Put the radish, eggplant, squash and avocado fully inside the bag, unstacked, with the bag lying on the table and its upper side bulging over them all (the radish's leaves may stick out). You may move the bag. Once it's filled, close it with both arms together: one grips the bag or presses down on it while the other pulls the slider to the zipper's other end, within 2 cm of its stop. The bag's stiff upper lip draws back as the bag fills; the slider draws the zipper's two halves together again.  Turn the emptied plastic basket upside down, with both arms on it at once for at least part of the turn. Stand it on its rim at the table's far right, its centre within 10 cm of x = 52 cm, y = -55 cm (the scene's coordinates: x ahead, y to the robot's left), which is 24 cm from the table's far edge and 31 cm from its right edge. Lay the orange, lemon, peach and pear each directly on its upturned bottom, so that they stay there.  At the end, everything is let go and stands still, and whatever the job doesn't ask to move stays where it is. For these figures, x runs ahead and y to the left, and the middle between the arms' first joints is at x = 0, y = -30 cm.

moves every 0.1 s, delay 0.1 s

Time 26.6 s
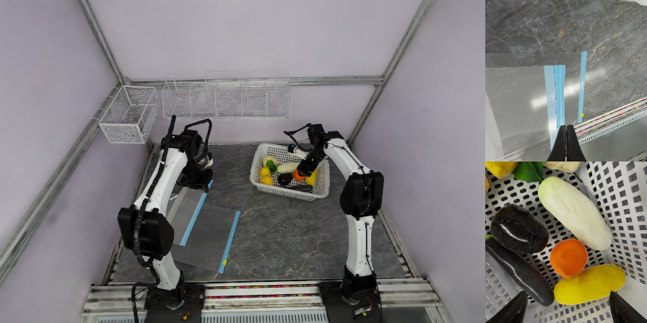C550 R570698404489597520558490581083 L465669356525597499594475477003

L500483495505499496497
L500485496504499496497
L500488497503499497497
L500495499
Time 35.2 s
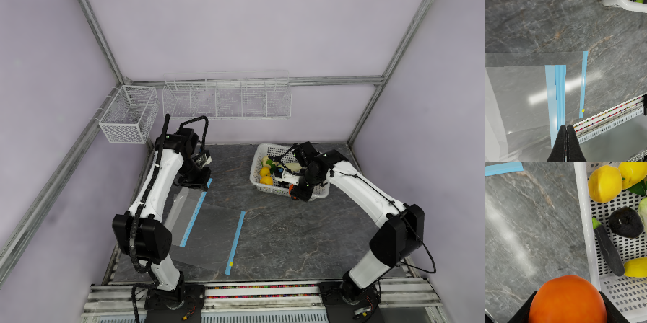C550 R550681359485598516541491591057 L465665355529596502593473477003

R495534495502505501500
R496539503503506502500
R495542504503506502500
R493542506504505502500
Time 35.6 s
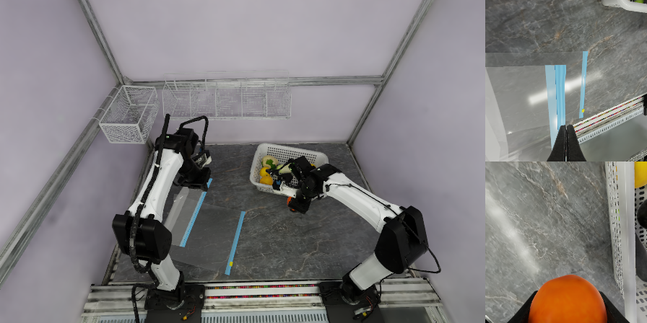C550 R550693354487598514543493590057 L465665355529596502593473477003

R492541507505505502500
R493529507504504502500
R493528504503503501500
R493528502502503501500
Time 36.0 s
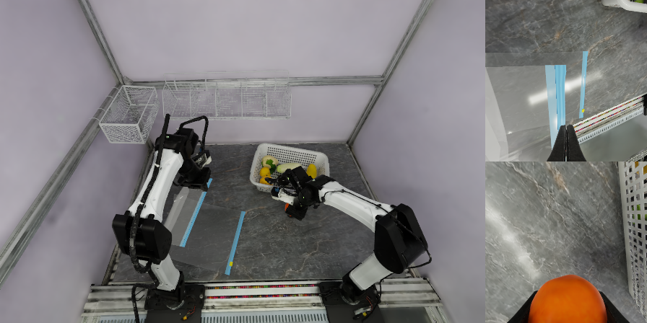C550 R549704354486597518546490588057 L465665355529596502593473477003

R494531498
R495530496
R495525497
R495520498
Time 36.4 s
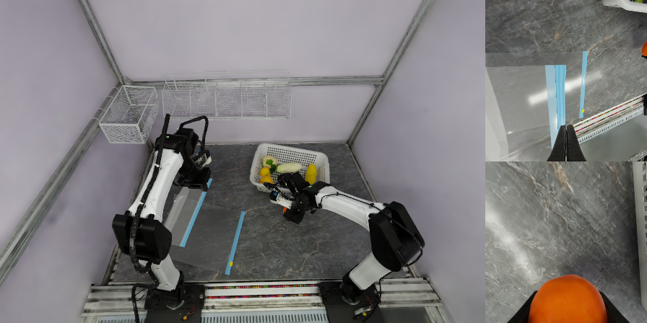C550 R548711353486597518546490588057 L465665355529596502593473477003

R496516499
R498516499
R499516498
R499518497
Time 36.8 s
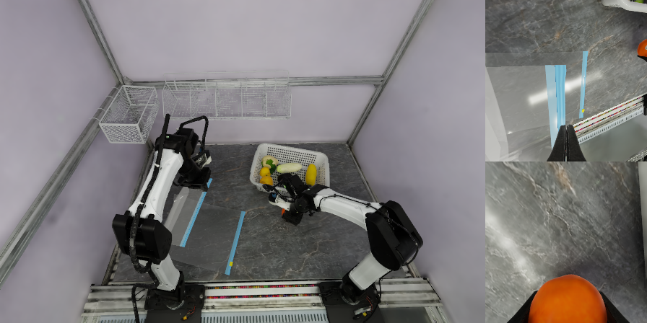C550 R547713353485597520546489588057 L465665355529596502593473477003

R499519497
R499518497
R500515497
R500512497
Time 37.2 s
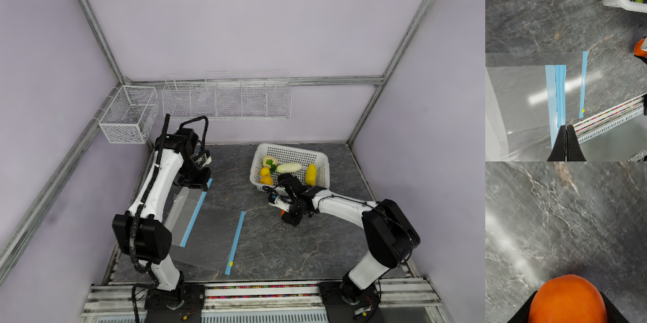C550 R547716353485597520546489588057 L465665355529596502593473477003

R500510497
R500510496
R500510496
R501509496
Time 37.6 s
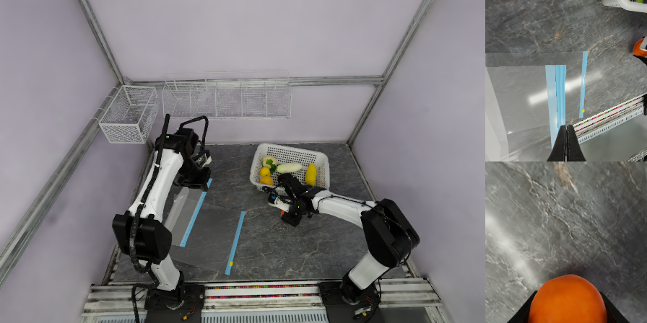C550 R547717353485597520547489588057 L465665355529596502593473477003

R501505498
hold
hold
hold
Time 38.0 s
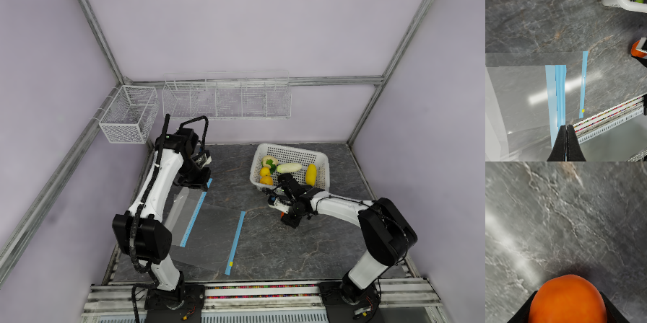C550 R547718352486597519548490587057 L465665355529596502593473477003

hold
hold
R500500500500500500515
R500500500500500500515
R500500500500500500509
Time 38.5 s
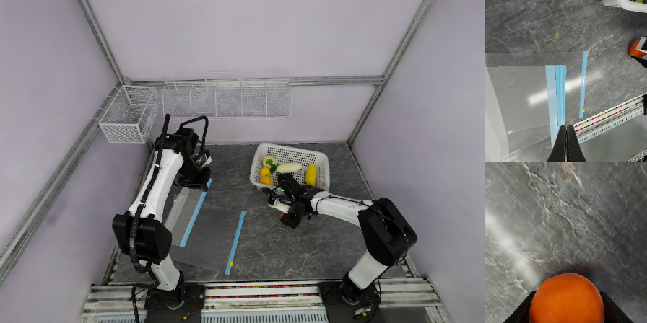C550 R547718352486597519548490587067 L465665355529596502593473477003

hold
hold
hold
R502478498
R504455495
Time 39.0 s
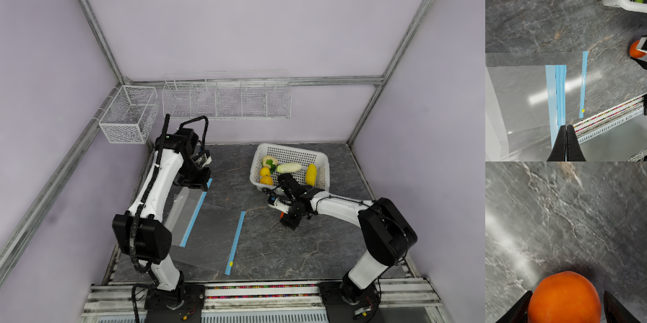C550 R547718352486597519548490587071 L465665355529596502593473477003

R509437503504506500500
R512425514509512500500
R517435521511518499500
R523450522510522497500
